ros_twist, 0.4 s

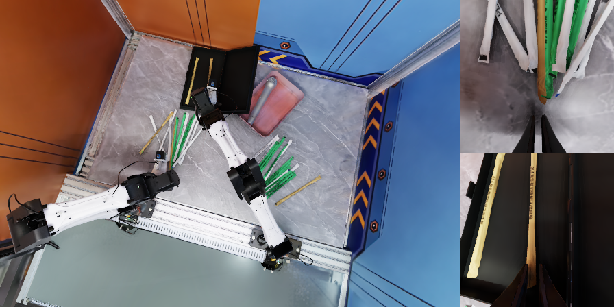R 505 117 21, 58 27 -77, 16 -96 -22, 15. L 149 196 21, 32 5 -95, 17 -99 0, 9. Camera 164 -76 900, 16 4 -99, 25 -97 0

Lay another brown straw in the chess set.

right_twist: {linear: {x: -0.089, y: -0.114, z: 0.195}, angular: {x: 0.01, y: -0.06, z: -0.30}}
right_gripper: {position: 0.016}
left_twist: {linear: {x: 0.011, y: 0.000, z: -0.007}, angular: {x: 0.01, y: 0.01, z: -0.02}}
left_gripper: {position: 0.009}
